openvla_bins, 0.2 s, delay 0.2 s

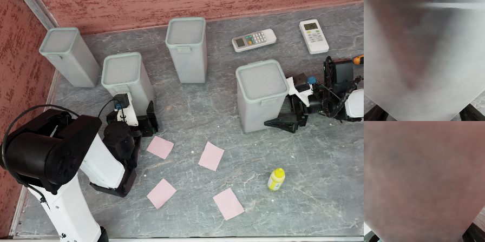R 225 -35 723, -96 10 24, 3 -88 47, 88. L -131 -41 787, 3 -76 65, 99 -8 -13, 85. Camera 697, -16 -46 -87

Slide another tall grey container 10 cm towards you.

128 128 128 127 128 128 189 128 128 128 128 128 128 189
